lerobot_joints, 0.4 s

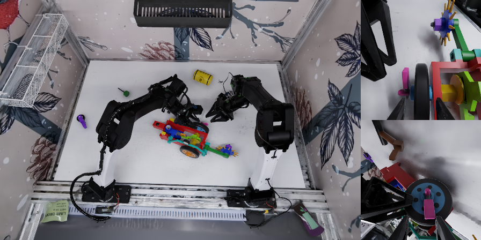R joints 8 118 89 -72 -47 16, 330 -134 94, -22 72 -66, -31 -69 -65, 34. L joints -35 126 96 -44 52 69, 305 -69 79, -30 -73 -61, -93 37 2, 36. Camera -100 -22 908, 45 3 -89, 4 -100 -1
{"right_j1.pos": 8.0, "right_j2.pos": 117.9, "right_j3.pos": 88.7, "right_j4.pos": -72.3, "right_j5.pos": -47.3, "right_j6.pos": 15.9, "right_grip.pos": 37, "left_j1.pos": -34.6, "left_j2.pos": 126.2, "left_j3.pos": 95.9, "left_j4.pos": -43.8, "left_j5.pos": 52.2, "left_j6.pos": 68.6, "left_grip.pos": 39}

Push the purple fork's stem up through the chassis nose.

{"right_j1.pos": 6.5, "right_j2.pos": 118.2, "right_j3.pos": 90.8, "right_j4.pos": -76.3, "right_j5.pos": -46.3, "right_j6.pos": 13.9, "right_grip.pos": 38, "left_j1.pos": -34.6, "left_j2.pos": 126.2, "left_j3.pos": 95.9, "left_j4.pos": -43.8, "left_j5.pos": 51.7, "left_j6.pos": 68.6, "left_grip.pos": 40}
